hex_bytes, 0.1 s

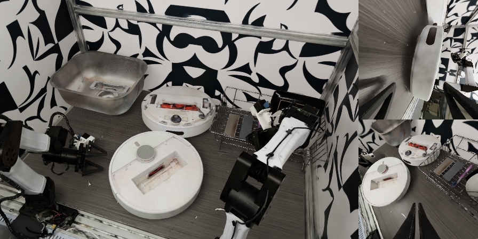R 231 649 588, -48 66 59, 86 20 48, 4. L -298 824 628, 94 34 8, 34 -94 2, 89. Camera 892, 0 69 72, 100 0 0

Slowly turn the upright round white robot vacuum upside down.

7FD7FF802800800800F3F7FF7E380F800800800000
